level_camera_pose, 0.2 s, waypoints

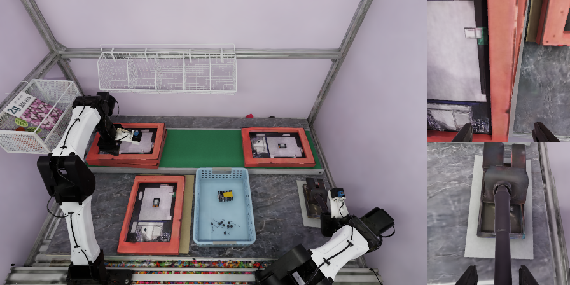R 402 765 288, 10 78 61, 100 -9 -5, 35. L -380 719 552, -1 100 8, 1 8 -100, 56. Camera 873, 1 78 63, 100 -1 0
R601691322510578561600491495035 L405680388499600508501508400056

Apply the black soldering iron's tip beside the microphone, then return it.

R602693324512579560599490494036 L405680388500600508501508400057
